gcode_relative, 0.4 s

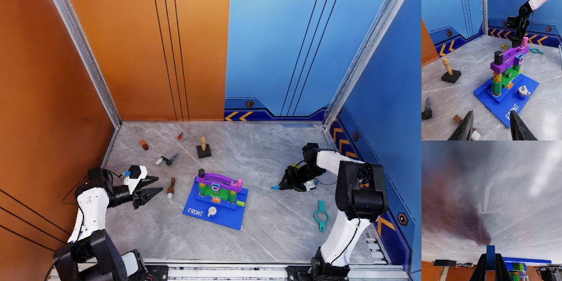R 336 -249 30, 2 51 -86, -100 -1 -3, 8. L 245 244 205, 45 -86 -25, -88 -47 0, 44. Camera -135 49 872, 66 1 -75, 1 -100 -1

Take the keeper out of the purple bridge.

T1 G91 G1 X0.3 Y0.2 Z0.9 A0.2 B-0.1 C0.0 S0.0
T2 G91 G1 X0.0 Y0.0 Z0.0 A0.0 B0.0 C0.0 S43.5
